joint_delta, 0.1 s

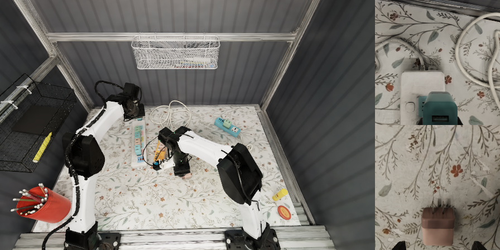R joints 44 117 94 -67 -2 -57, 272 -32 74, -4 2 -100, 98 20 -4, 59. L joints -13 133 125 -51 -9 -20, 565 200 136, 53 4 -85, 15 -99 4, 25. Camera -52 -61 793, 63 -1 -77, -2 -100 0

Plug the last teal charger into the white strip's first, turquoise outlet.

R503475501484526514501 L504498487490484503485
